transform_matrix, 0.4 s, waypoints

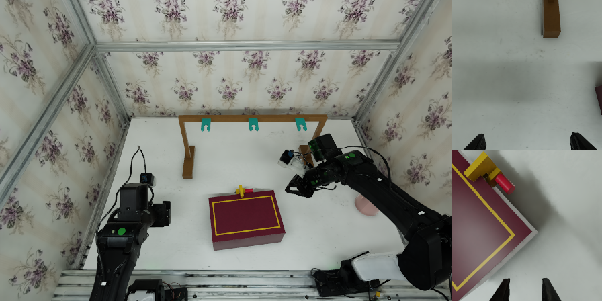R 274 -162 162, 22 47 -86, 73 -66 -18, 28. L 238 281 180, 63 -6 -78, -9 -100 0, 70. Camera -109 95 891, 61 -6 -79, -10 -99 0
right matrix: 0.651 0.727 0.220 0.274 0.583 -0.664 0.467 -0.162 0.486 -0.176 -0.856 0.162; gripper: 0.028
left matrix: 0.773 -0.094 0.628 0.238 -0.073 -0.996 -0.059 0.281 0.630 -0.001 -0.776 0.180; gripper: 0.070

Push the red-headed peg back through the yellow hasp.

right matrix: 0.767 0.427 0.478 0.263 0.326 -0.902 0.283 -0.224 0.552 -0.061 -0.831 0.171; gripper: 0.027
left matrix: 0.772 -0.094 0.629 0.239 -0.073 -0.996 -0.059 0.281 0.631 -0.001 -0.776 0.180
